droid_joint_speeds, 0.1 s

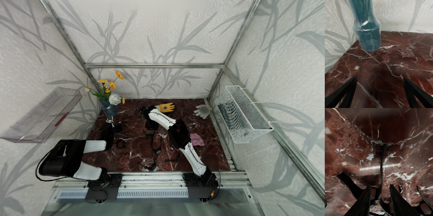R joints 45 139 125 -79 1 50, 334 14 58, -2 -5 -100, -11 -99 5, 38. L joints -1 90 22 42 -16 -4, 376 344 80, 86 26 -43, 25 -96 -8, 92. Camera -53 -58 800, 64 0 -77, 0 -100 0

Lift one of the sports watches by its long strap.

[0.02, 0.07, -0.03, 0.04, 0.03, 0.02, 0.60, 0.00, 0.00, 0.00, 0.00, 0.00, 0.00, 0.00]
